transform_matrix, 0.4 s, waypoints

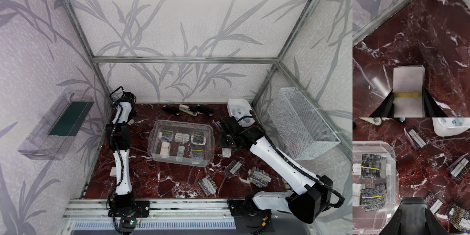R 278 -200 187, 46 -7 -88, -14 -99 0, 31. L 543 409 49, 23 31 -92, 80 -60 -1, 45. Camera -120 76 883, 63 -1 -77, -1 -100 1
right matrix: 0.875 -0.138 0.464 0.278 -0.121 -0.990 -0.065 -0.200 0.469 0.001 -0.883 0.187; gripper: 0.031
left matrix: 0.559 0.798 0.227 0.543 0.734 -0.603 0.312 0.409 0.386 -0.008 -0.923 0.049; gripper: 0.045

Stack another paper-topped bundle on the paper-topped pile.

right matrix: 0.875 -0.138 0.464 0.278 -0.121 -0.990 -0.065 -0.200 0.469 0.001 -0.883 0.188; gripper: 0.022
left matrix: 0.792 0.523 0.315 0.467 0.486 -0.852 0.195 0.313 0.370 -0.001 -0.929 0.132; gripper: 0.000
